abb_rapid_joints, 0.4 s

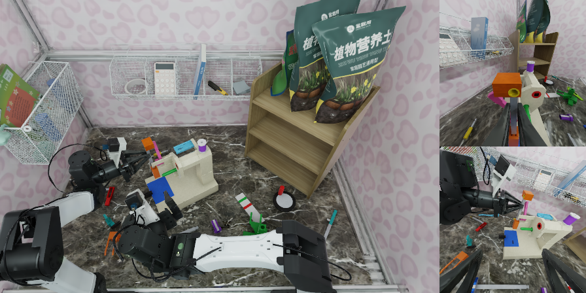R joints 82 103 79 -5 58 13, 207 141 244, 90 34 -27, 40 -90 19, 94. L joints 6 91 42 48 66 0, 386 187 235, 50 -87 0, -87 -50 1, 10. Camera -122 -55 879, 64 0 -77, -1 -100 -1
T_ROB_R: MoveAbsJ [82.3,102.7,78.6,-4.7,58.0,13.3], vmax, fine, tool0;
T_ROB_R: g_MoveTo 94.2;
T_ROB_L: MoveAbsJ [5.6,90.5,42.0,48.2,65.5,0.4], vmax, fine, tool0;
T_ROB_L: g_MoveTo 9.7;

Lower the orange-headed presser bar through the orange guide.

T_ROB_L: MoveAbsJ [5.4,92.8,40.7,52.8,65.6,0.6], vmax, fine, tool0;
T_ROB_L: g_MoveTo 0.0;
